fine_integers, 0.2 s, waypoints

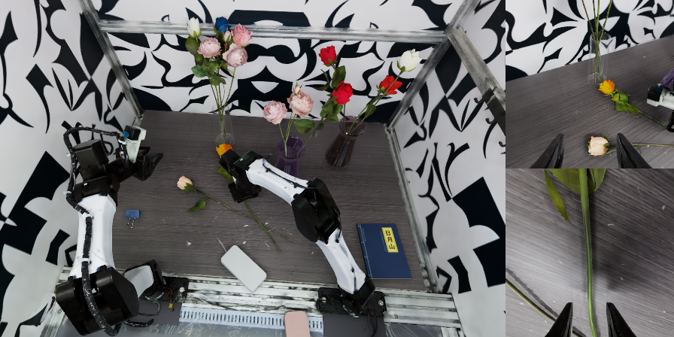R 322 52 32, 7 5 -100, 47 -88 -1, 29. L 337 325 263, 82 -39 -42, -43 -90 1, 46. Camera -121 -2 928, 54 3 -84, 6 -100 1
32161,5207,3194,-30178,-7499,-1285,2919,33744,32533,26256,24050,-5390,15269,4609

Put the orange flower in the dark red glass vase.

32645,5484,2301,-30167,-7496,-1308,2854,33745,32533,26253,24056,-5392,15268,4619
